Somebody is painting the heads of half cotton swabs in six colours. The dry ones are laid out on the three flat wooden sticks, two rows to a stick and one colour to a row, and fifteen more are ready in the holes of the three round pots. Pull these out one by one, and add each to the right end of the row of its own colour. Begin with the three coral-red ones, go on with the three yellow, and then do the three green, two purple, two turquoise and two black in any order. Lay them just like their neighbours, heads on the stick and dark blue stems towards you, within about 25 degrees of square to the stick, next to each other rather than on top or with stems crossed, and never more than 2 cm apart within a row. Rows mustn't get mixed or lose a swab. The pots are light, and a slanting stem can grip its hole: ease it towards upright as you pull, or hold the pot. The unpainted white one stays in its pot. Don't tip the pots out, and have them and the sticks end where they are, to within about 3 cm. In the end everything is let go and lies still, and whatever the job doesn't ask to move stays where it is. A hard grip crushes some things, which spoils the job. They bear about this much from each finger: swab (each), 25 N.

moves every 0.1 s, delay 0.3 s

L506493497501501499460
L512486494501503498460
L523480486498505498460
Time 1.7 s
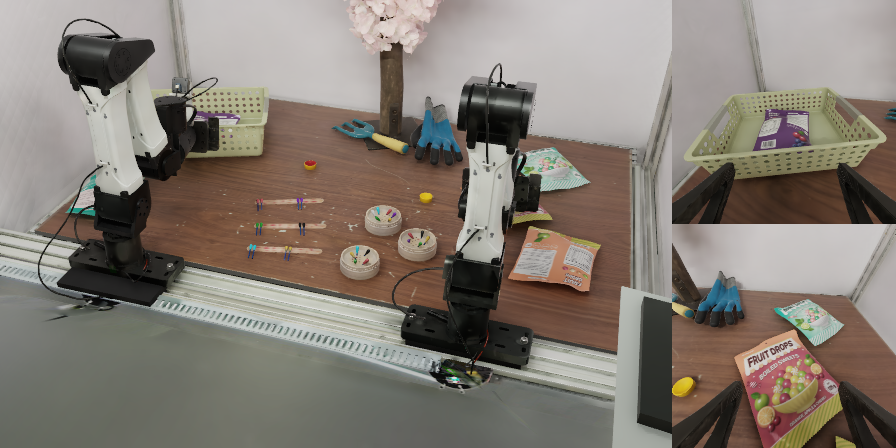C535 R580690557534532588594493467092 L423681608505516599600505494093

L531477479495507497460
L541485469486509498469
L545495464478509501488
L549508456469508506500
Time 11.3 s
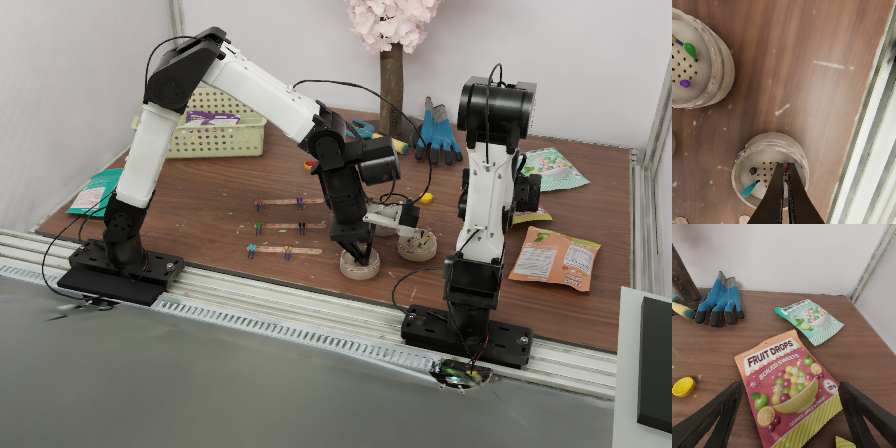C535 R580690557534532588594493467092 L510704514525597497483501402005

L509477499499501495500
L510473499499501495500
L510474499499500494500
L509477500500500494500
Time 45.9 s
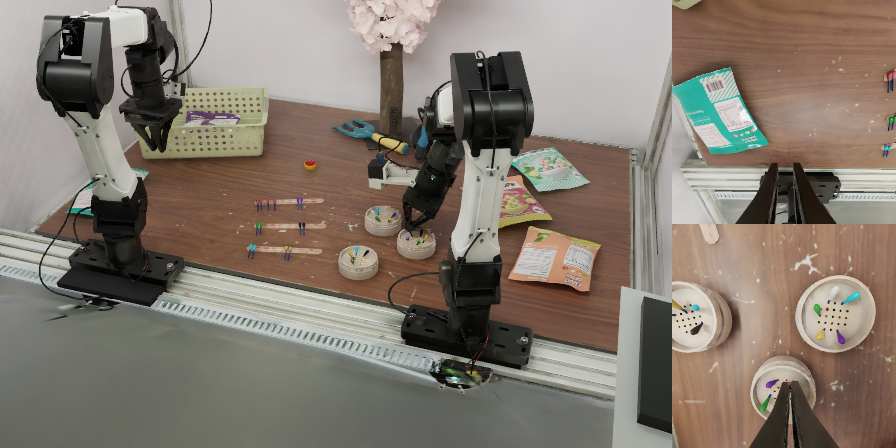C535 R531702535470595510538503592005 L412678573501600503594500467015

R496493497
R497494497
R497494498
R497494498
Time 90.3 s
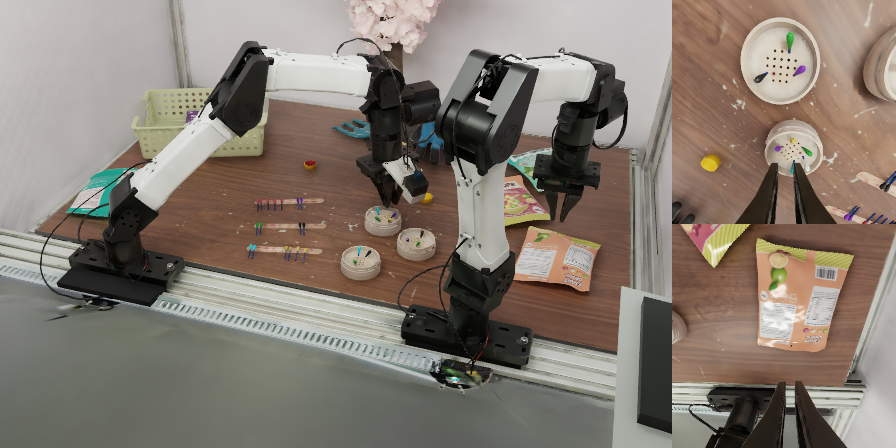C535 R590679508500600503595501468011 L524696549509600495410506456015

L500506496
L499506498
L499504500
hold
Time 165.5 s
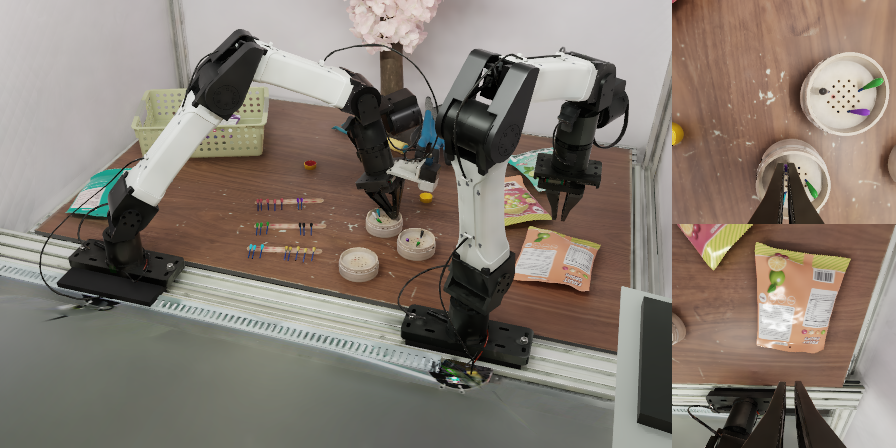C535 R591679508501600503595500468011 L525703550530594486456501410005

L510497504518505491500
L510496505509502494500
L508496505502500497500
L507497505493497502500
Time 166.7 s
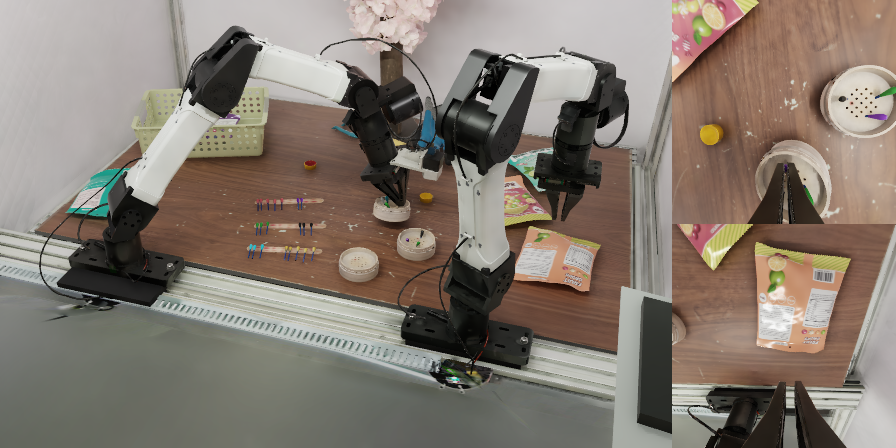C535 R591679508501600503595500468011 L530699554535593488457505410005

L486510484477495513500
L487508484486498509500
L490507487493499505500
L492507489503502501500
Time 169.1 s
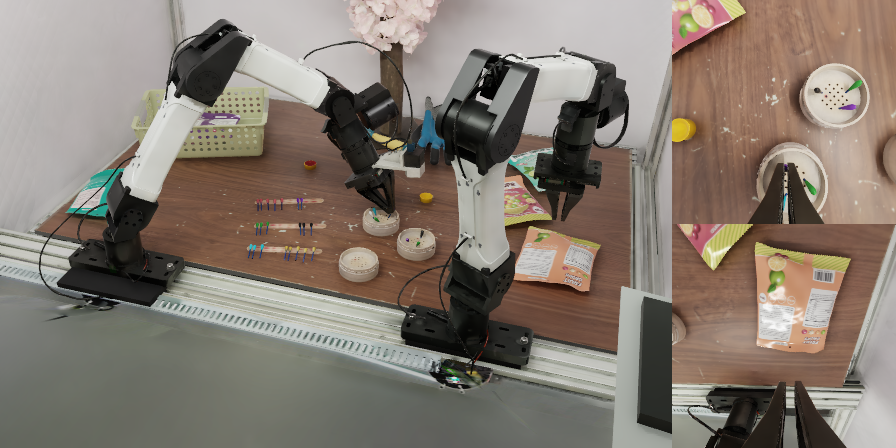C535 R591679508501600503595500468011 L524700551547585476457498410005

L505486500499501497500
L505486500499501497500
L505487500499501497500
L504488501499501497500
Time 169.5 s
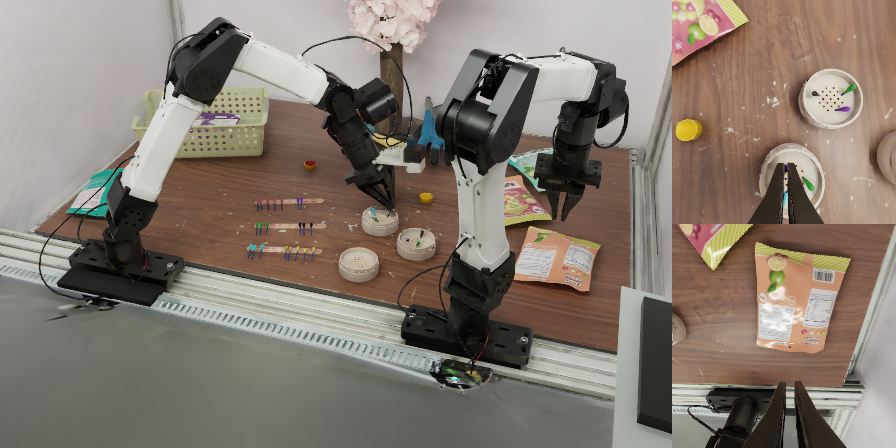C535 R591679508501600503595500468011 L525698551547585476457498410005

L503492500
L501495500
hold
hold
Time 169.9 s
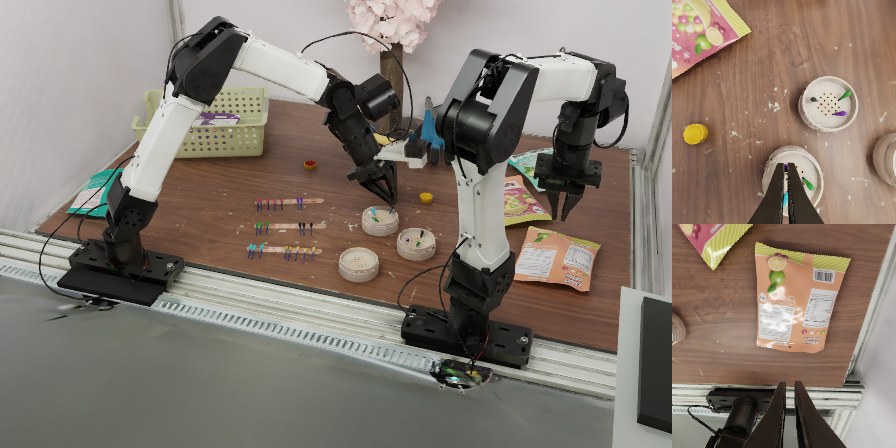C535 R591679508501600503595500468011 L526696551549584475457498410005

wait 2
L501492501
L501483501501499499500
L493477503501490502500
L484475505502481507500
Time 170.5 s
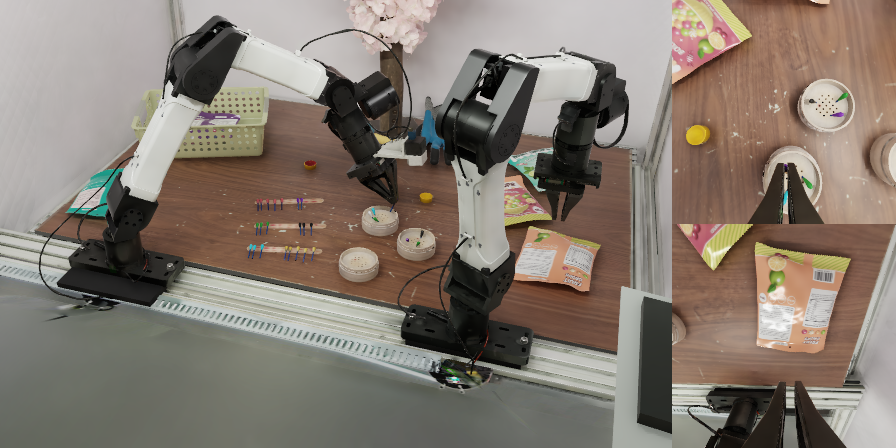C535 R591679508501600503595500468011 L526695551549583474456498410004

L471488513501463514500
L460506519499449522500
L451523524494437527500
L448531527491431530500
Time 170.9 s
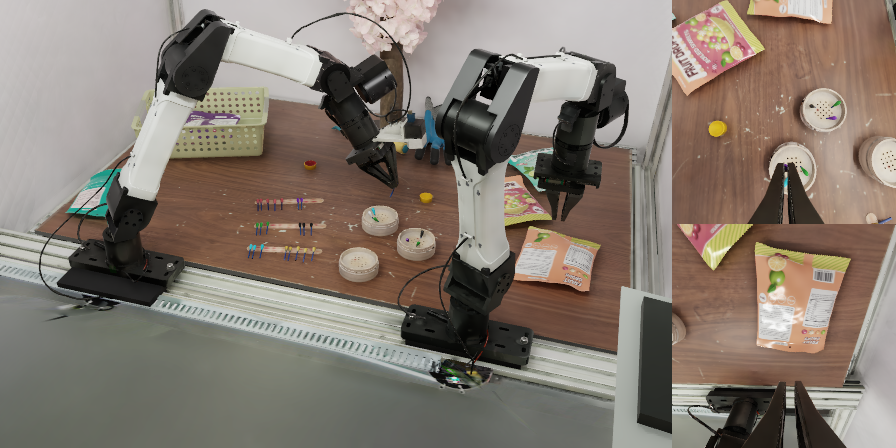C535 R591679508501600503595500468011 L524683553552583483469500405005

L443531529487427529500
L439528530484425528500
L439524529481424524500
L437526529479424522500
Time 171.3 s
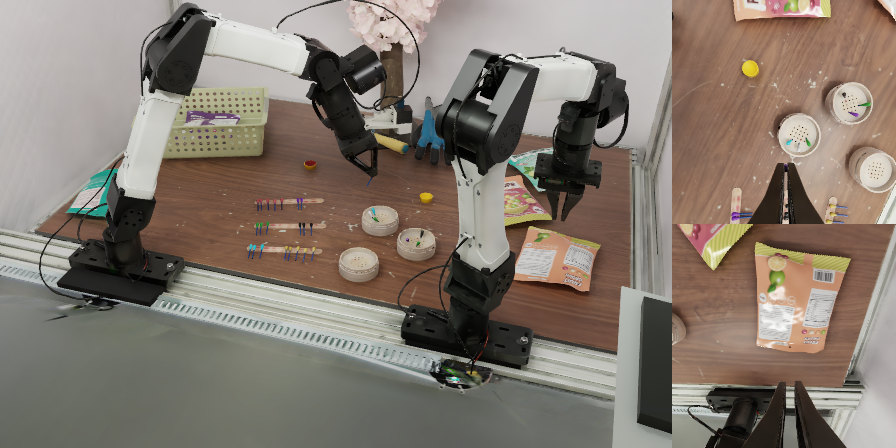C535 R591679508501600503595500468011 L514685559539592500519492402005

L438535521476428521500
L443539512474433519500
L455546502476446517500
L464551493478459517500
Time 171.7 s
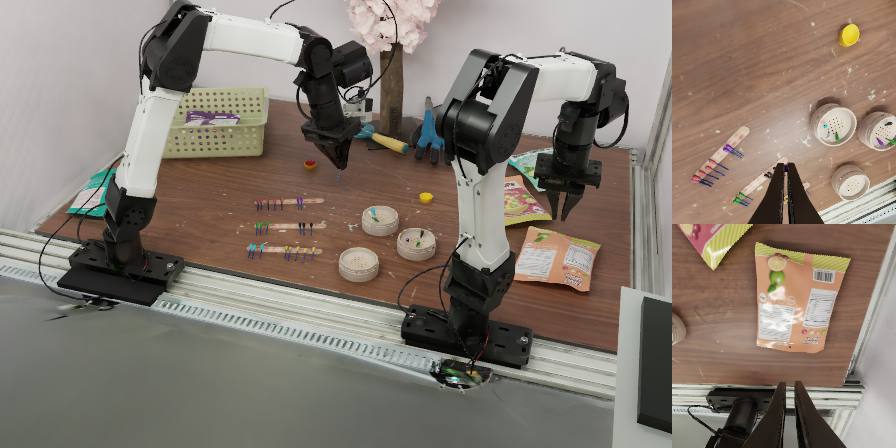C535 R591679508501600503595500468011 L499686568521598503579485441004

L475550487482474516500
L482544486487485514500
L486533488491492511500
L487525490494496510500
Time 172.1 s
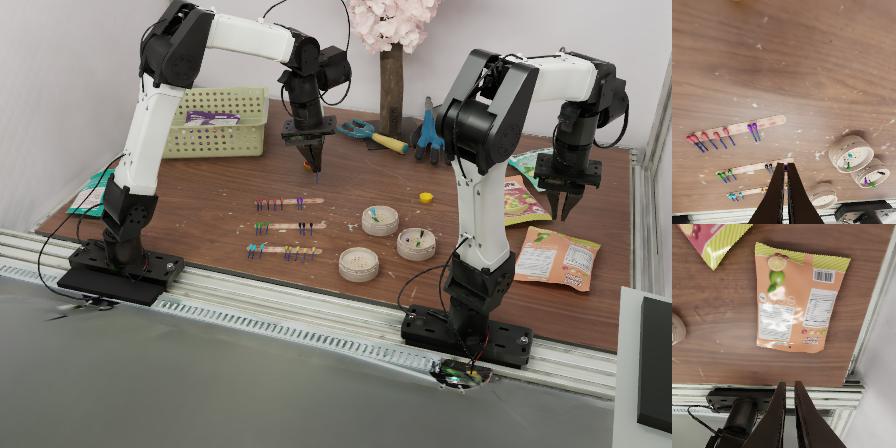C535 R591679508501600503595500468011 L489692574514599492599486492004

L487523492495497510500
L487523492496498510500
L487523493496498510500
L487523493496498510500
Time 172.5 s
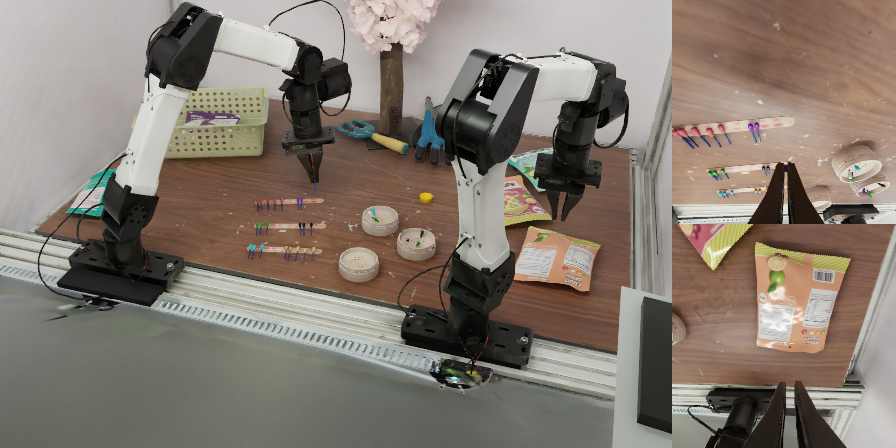C535 R591679508501600503595500468011 L488696573512598486599488501004

L487520493497499509500
L489513494498499506500
L493505497500500504500
hold
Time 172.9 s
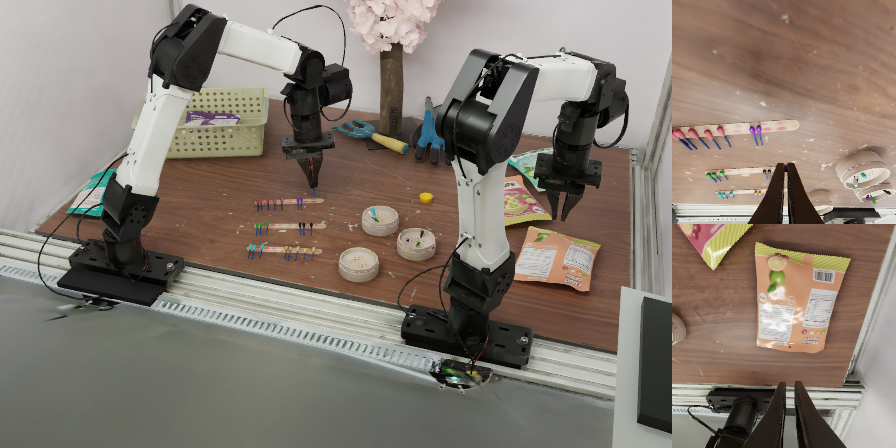C535 R591679508501600503595500468011 L487700572508598484600492502004

hold
hold
hold
hold
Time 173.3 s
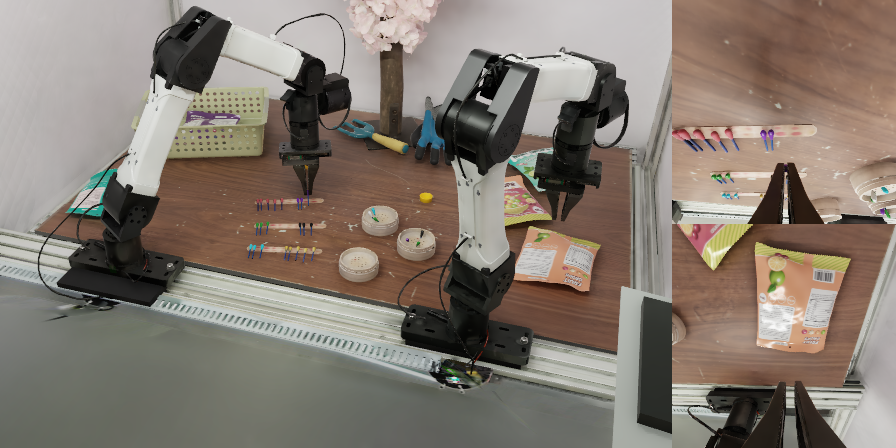C535 R591679508501600503595500468011 L484702571504598483600497503004

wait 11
L501503503
L501507505502501501500
L500511508503501502500
L500514510504501502500
L501514511505501502500
L502513512505501501500
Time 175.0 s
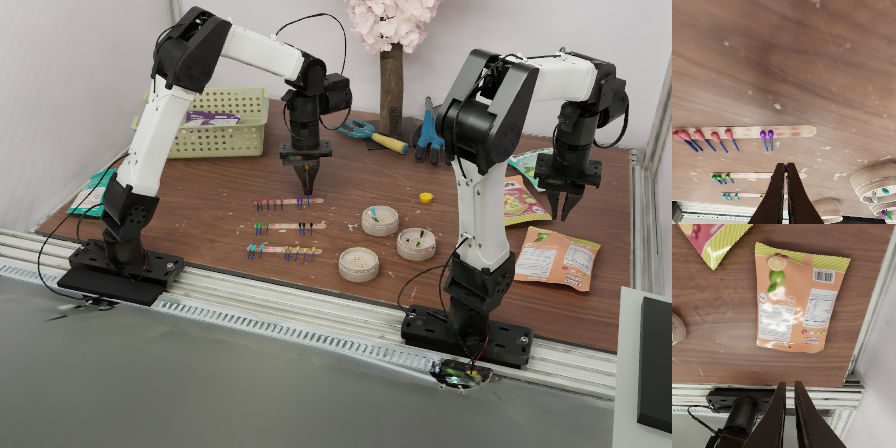C535 R591679508501600503595500468011 L484703571503599483600497503004

L502512511505500501500
L502511510504500501500
L502510509504500501500
L502511509503500501500
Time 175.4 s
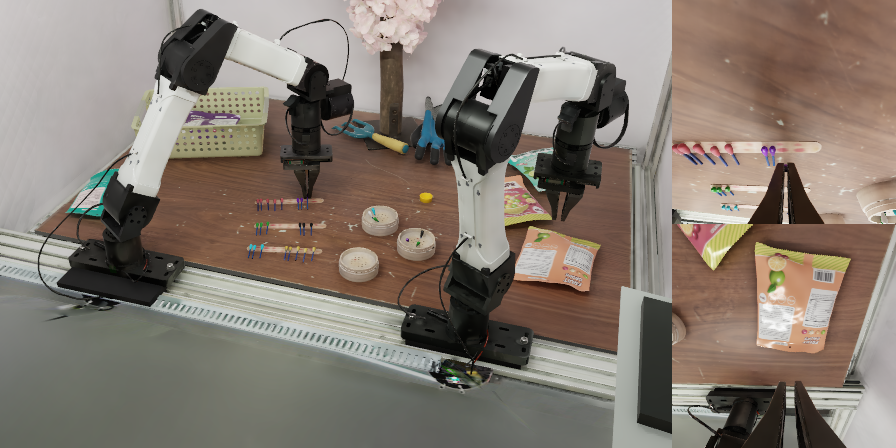C535 R591679508501600503595500468011 L484706573500599486600500502004

L501508507
L501504505502500499500
L501503504
L501504504
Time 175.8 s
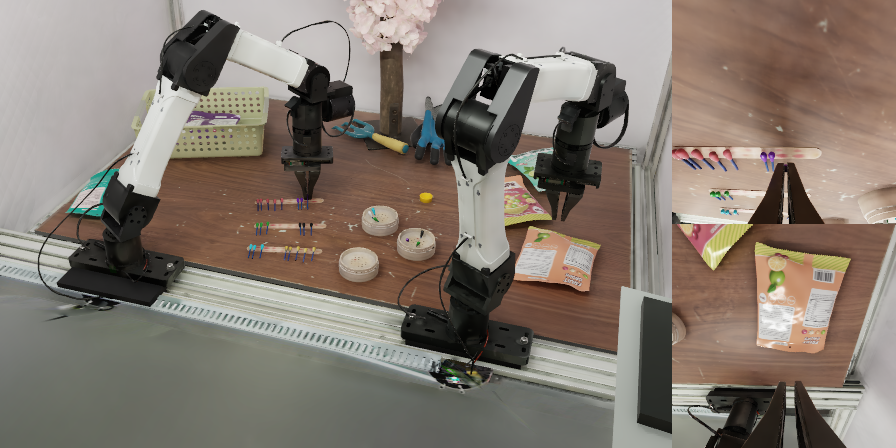C535 R591679508501600503595500468011 L484707574499599487600501502005

L501504504
L501504504
L500504504
L500504504
L500503503
L499503503
L499503502
L499502501
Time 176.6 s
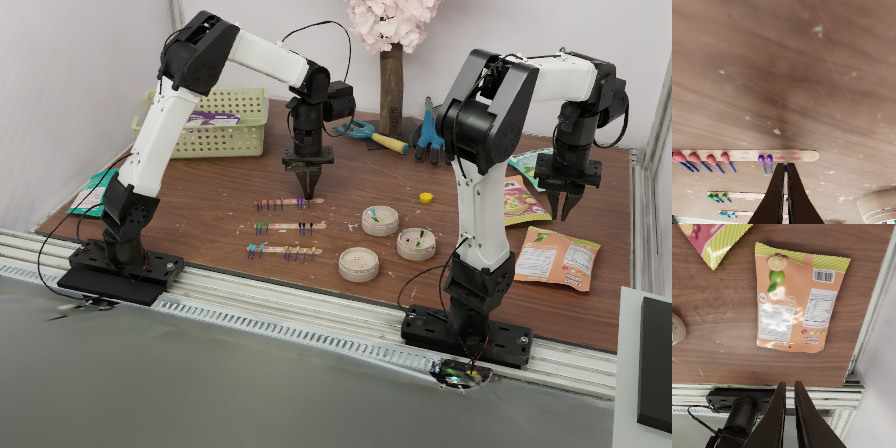C535 R591679508501600503595500468011 L485707574500599488600500502005

hold
hold
hold
hold
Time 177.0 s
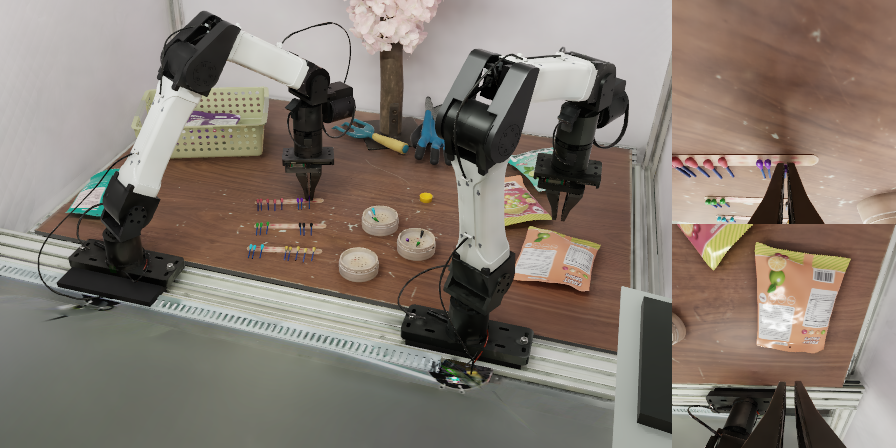C535 R591679508501600503595500468011 L485708574501599489600500502005

L499499500500500501506
L499499500500500501506
hold
hold
hold
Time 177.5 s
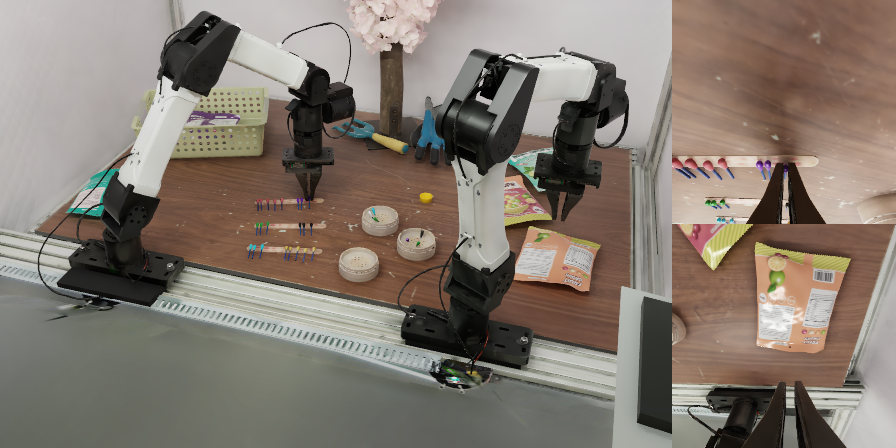C535 R591679508501600503595500468011 L485708575500599489600500502009

hold
L501491500501500498500
L503484501502500496500
L508467503505501492505
L512450504508501488505
L525443494510516487500
L535443483510531489500
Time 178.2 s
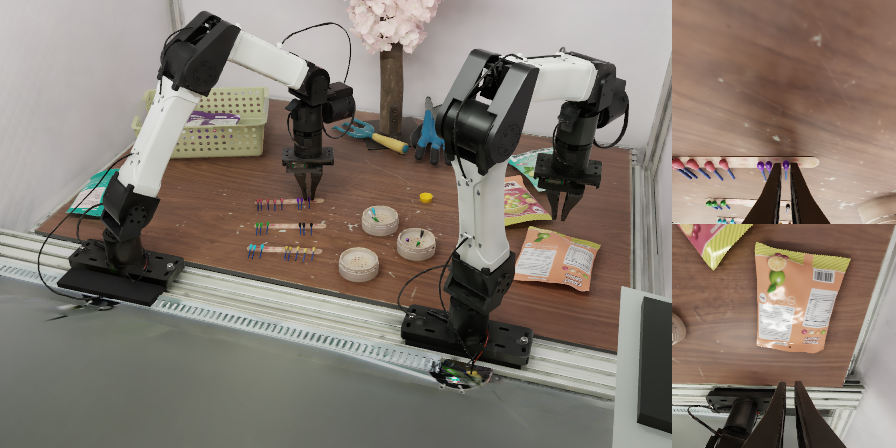C535 R591679508501600503595500468011 L485708575500599490600500502011

L545462468508550495500
L546480457507563500500
L541493454507569504500
L536504455508572507500
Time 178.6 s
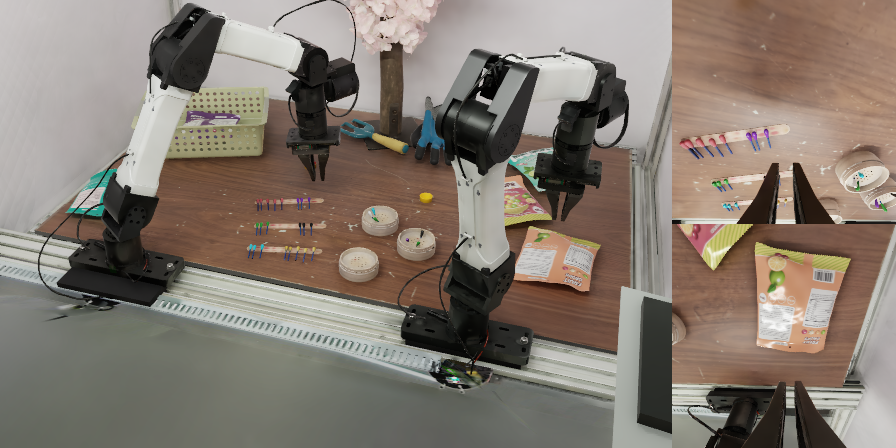C535 R591679508501600503595500468011 L492694573509600497598490485014

L534504458509573506500
L535500460511573504500
L538496461511574500500
L540496461511574499500
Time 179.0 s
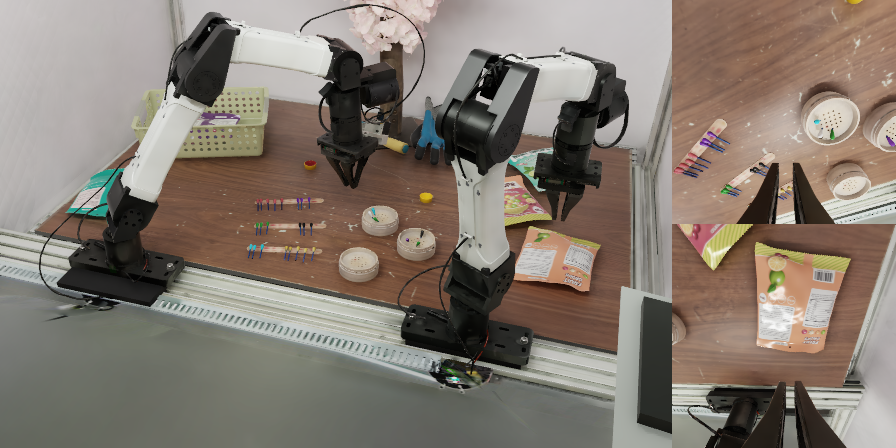C535 R591679508501600503595500468011 L507691557507600499567495426014

L541498462510574497500
L542499462510574495500
L540500464508571494500
L541500465506569493500
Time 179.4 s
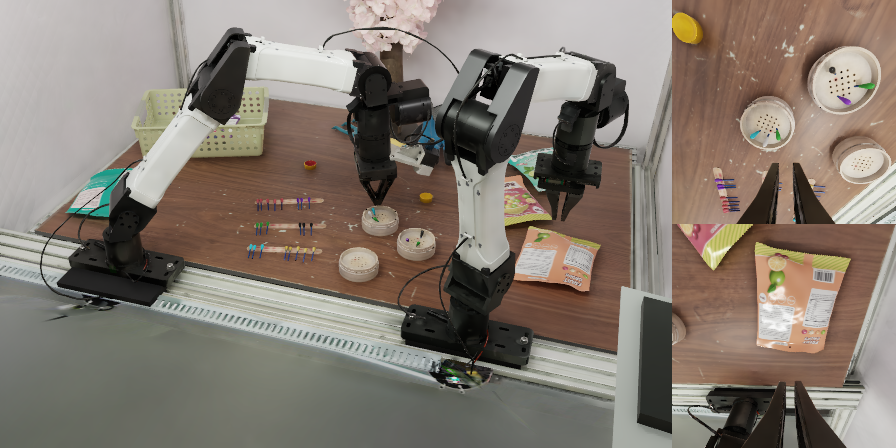C535 R591679508501600503595500468011 L519691543507600504500504400014

L536506471504559493500
L529513475502550494500
L519515482500534495500
L517513487498521494500
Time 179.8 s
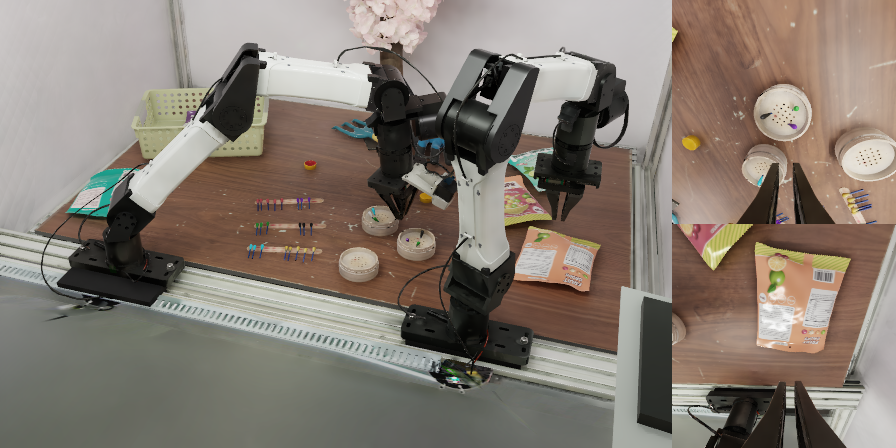C535 R591679508501600503595500468011 L530692531514599505432513428014

L514508490497512494500
L511505491497507496500
L509502492497504496500
L508501492497503497500
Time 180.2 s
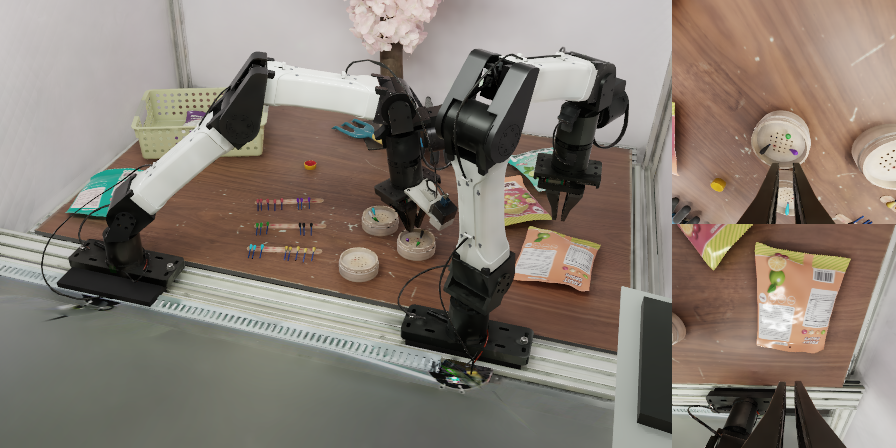C535 R591679508501600503595500468011 L533696529516599502416515448014

L508501492497502497500
L507501492496502497500
L506502492497502498500
L505501494498501498500
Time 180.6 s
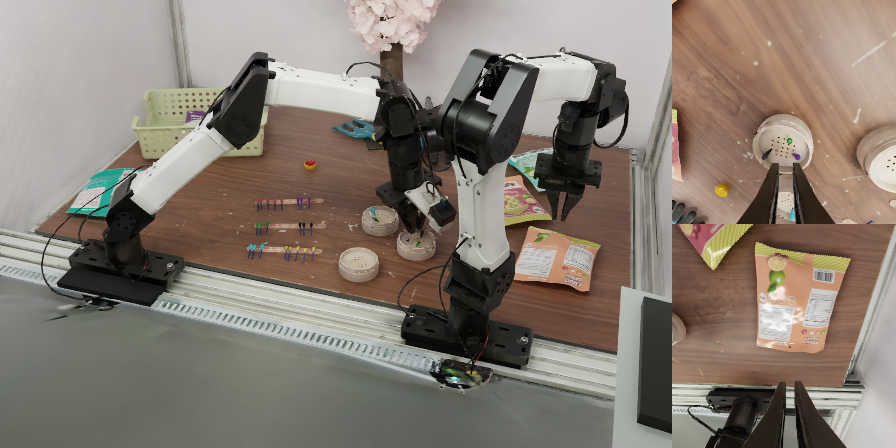C535 R591679508501600503595500468011 L533697529517599502414516451014

L502502496
L501501498
hold
L498501501
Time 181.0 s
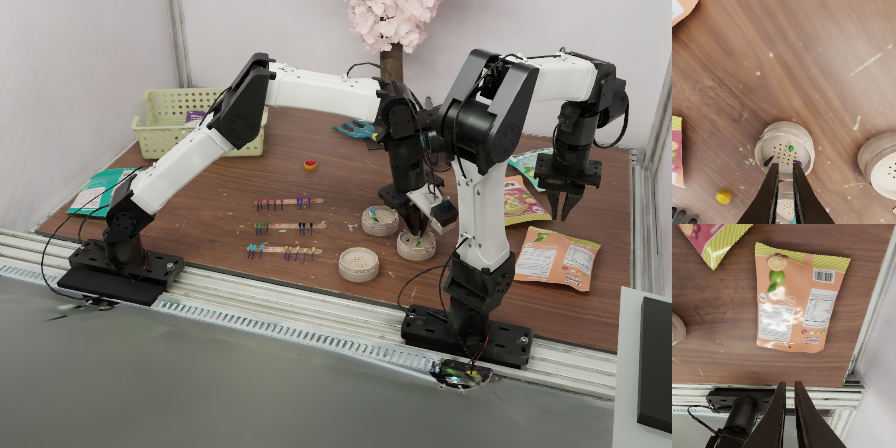C535 R591679508501600503595500468011 L535697527520598499414517452014

L498501501
hold
hold
hold
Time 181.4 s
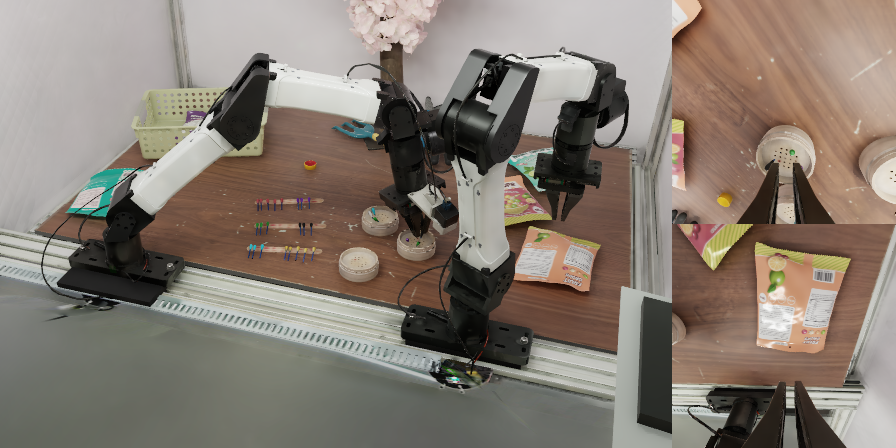C535 R591679508501600503595500468011 L535697527520598499414517452014

L501501500499497500500
L503503500498495499500
L502507500498495500500
L501511500499496502500
L500514500499497503500
L500514500499498503500
L500509501
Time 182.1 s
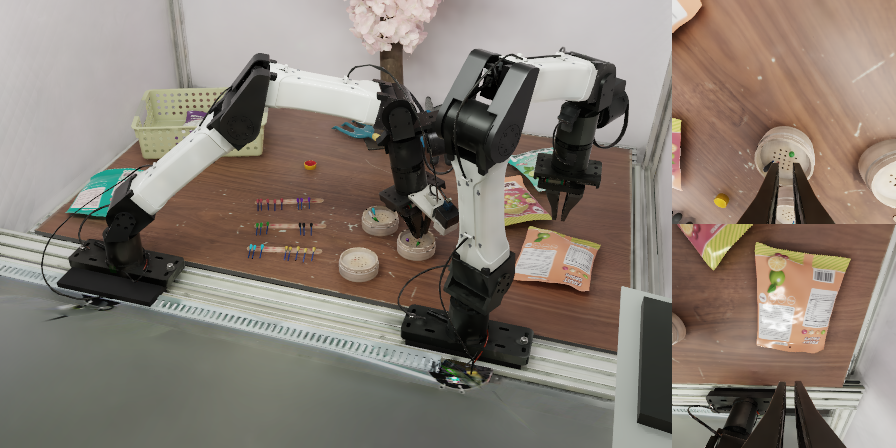C535 R591679508501600503595500468011 L535698527520598498415516449014

L500503501
hold
hold
L501496501
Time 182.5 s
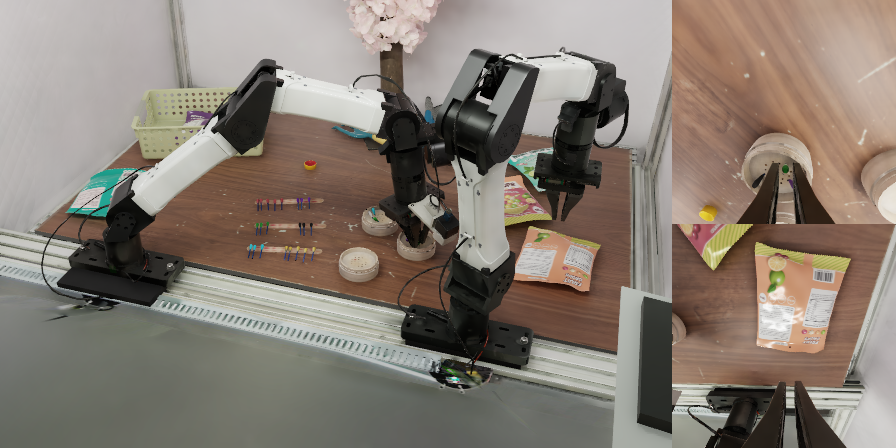C535 R591679508501600503595500468011 L535703527516599498415513449014

L502495501
L502496501
L502496501
L502496501
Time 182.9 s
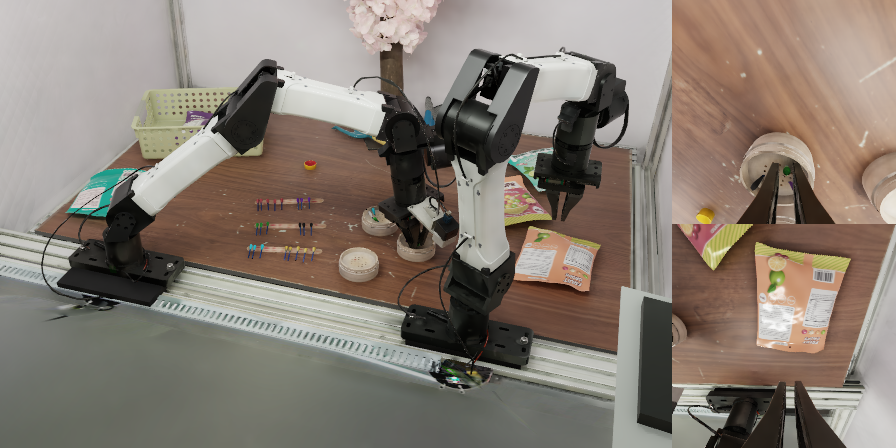C535 R591679508501600503595500468011 L534704527516599498415513449014

L501496501
L501496501
L501496501
L501496500
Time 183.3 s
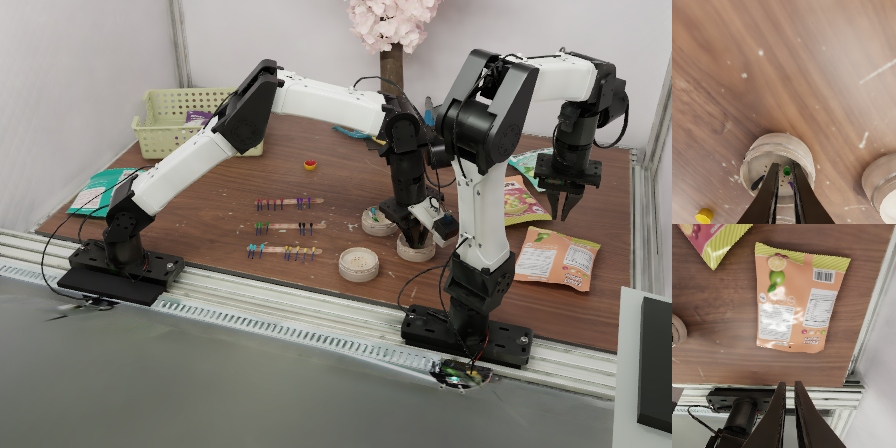C535 R591679508501600503595500468011 L534704526516599498415513448014

L501496500
L501496500
L501496500
L501497500
L501496500
L501496500
L501497500
L501497500
L501497500
L501497500
L501497500
L501497500
L501497500
L501497500
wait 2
L500500500500500501492
L500500500500500501492
hold
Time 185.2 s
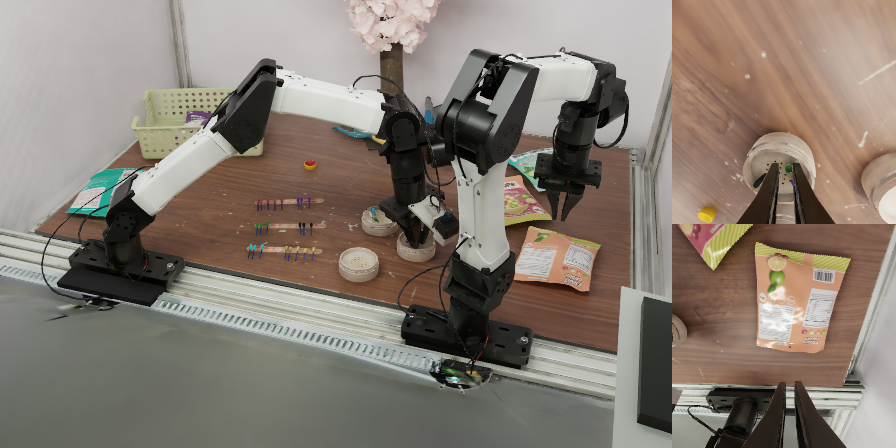C535 R591679508501600503595500468011 L535703526517599498416513448014

L497505500
L497506499498500502500
L499505499496500500500
L501503499493500498507
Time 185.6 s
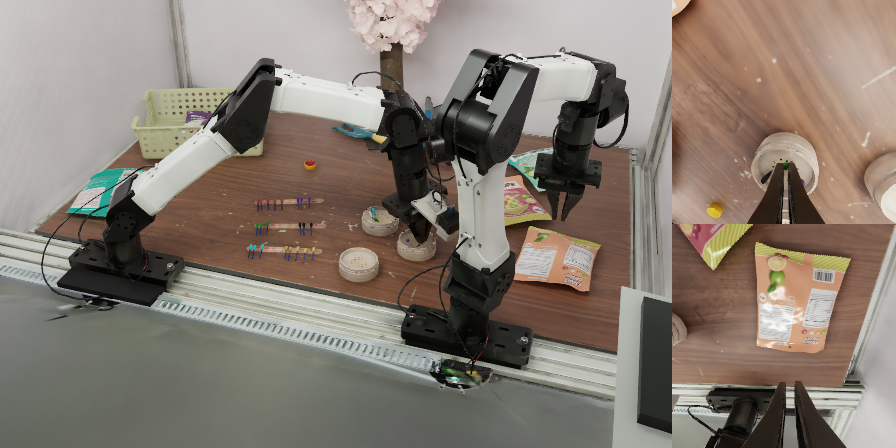C535 R591679508501600503595500468011 L536701526519598498416515448005

L501502499490500497500
L500501501488500496500
L501497501487501495500
L501495500488501494500
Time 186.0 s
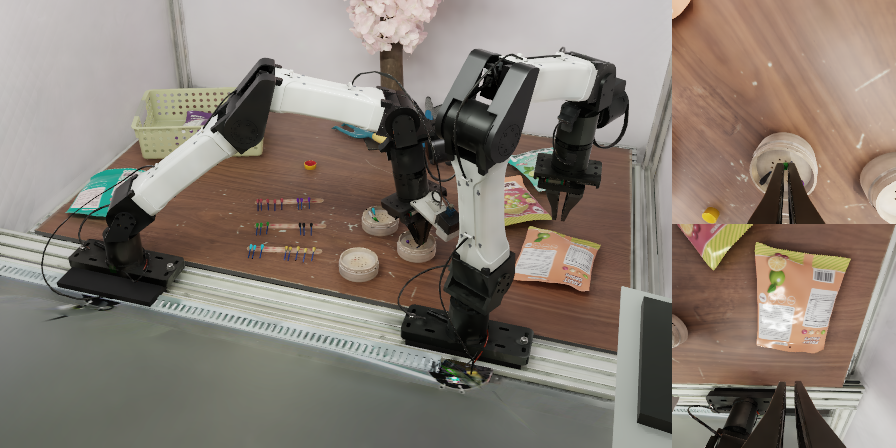C535 R591679508501600503595500468011 L536702526519598494416513448005

L502495499489502494500
L501494497491502495500
L502492496493502496500
L502490495496502497500
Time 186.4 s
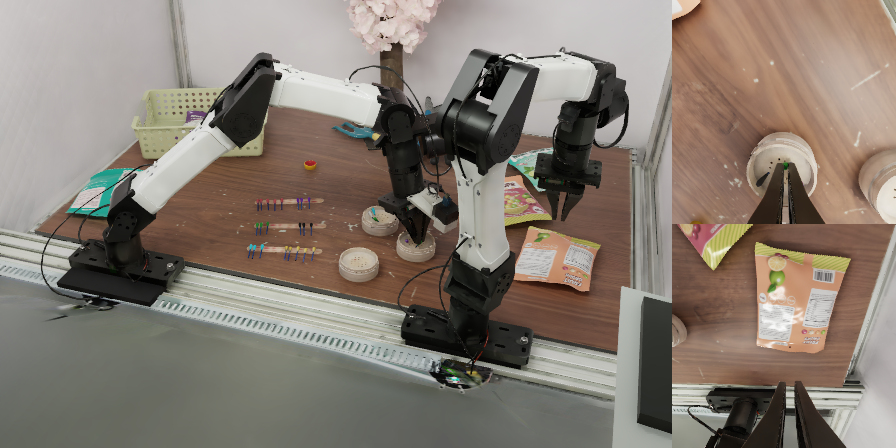C535 R591679508501600503595500468011 L535702527521596483417508444005

L501488495498502498500
L502487495
L502484495
L503486496
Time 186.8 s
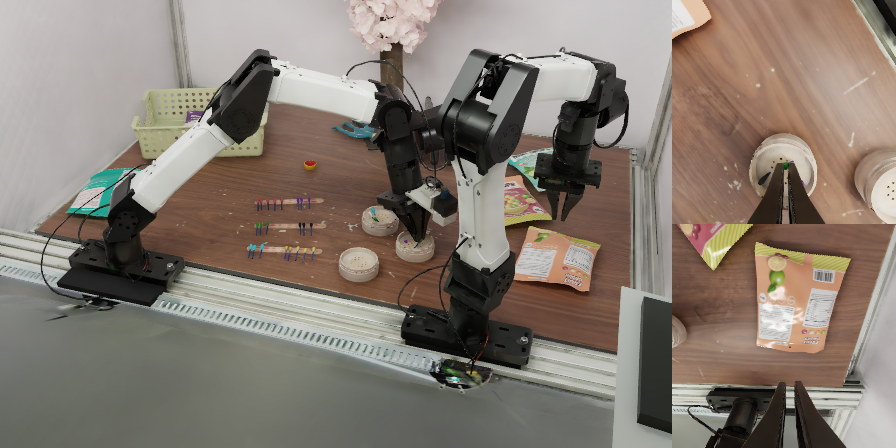C535 R591679508501600503595500468011 L535700526523595477417507444005

L501490497
L500493497
L500495498
L501495498
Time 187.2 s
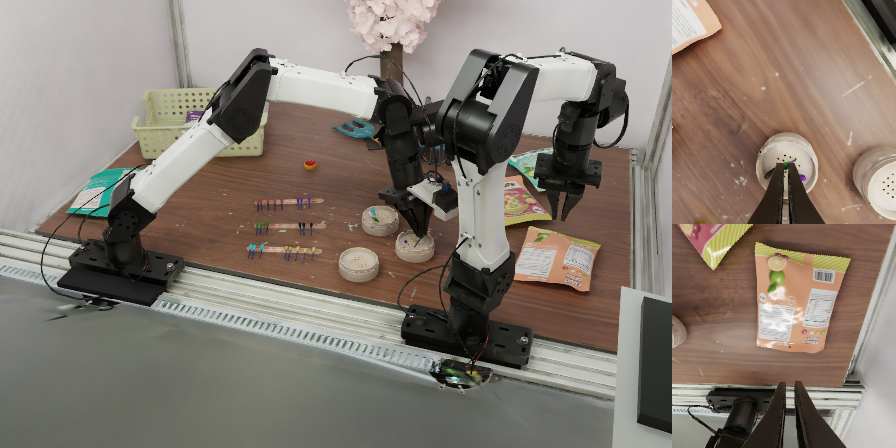C535 R591679508501600503595500468011 L536698526524594477417508444005

L501495498
L501495498
L501495498
L501496499
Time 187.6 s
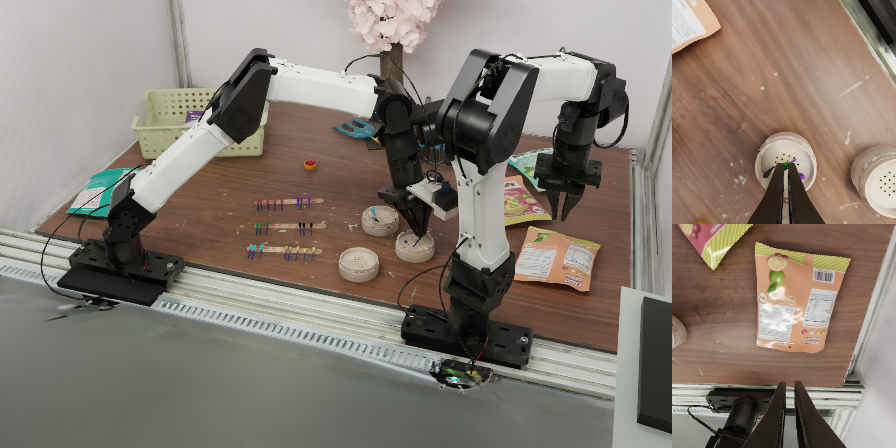C535 R591679508501600503595500468011 L536697526524594477417507444005

hold
hold
hold
hold
